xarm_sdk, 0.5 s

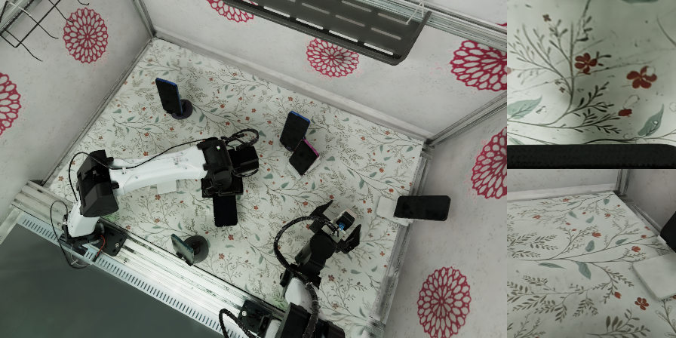R 359 -360 101, 90 -33 -28, -33 -94 5, 93. L 280 -11 61, -15 -4 -99, 51 -86 -4, 71. Camera 161 -170 853, 27 13 -95, 43 -90 0
right.set_servo_cartesian([359.0, -359.9, 101.2, 169.7, -73.5, -9.3])
right.set_gripper_position(850)
left.set_servo_cartesian([279.9, -10.8, 60.7, -177.4, 8.4, 31.3])
left.set_gripper_position(650)

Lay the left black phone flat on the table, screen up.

right.set_servo_cartesian([359.1, -359.9, 101.4, 169.8, -73.6, -9.3])
left.set_servo_cartesian([278.9, -31.8, 30.3, -178.9, 17.3, 30.1])
left.set_gripper_position(508)
